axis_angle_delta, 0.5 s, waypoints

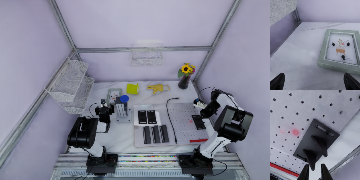R 284 -429 93, -3 7 -100, 57 -82 -8, 17. L 375 347 95, 89 32 -33, 29 -95 -12, 95. Camera -117 64 879, 65 3 -76, 2 -100 -3

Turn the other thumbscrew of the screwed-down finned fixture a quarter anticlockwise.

right position: 3.9 -0.1 -0.2; rotation: -0.16 0.18 -0.97 35.7; gripper: 1.7
left position: 0.0 0.0 0.0
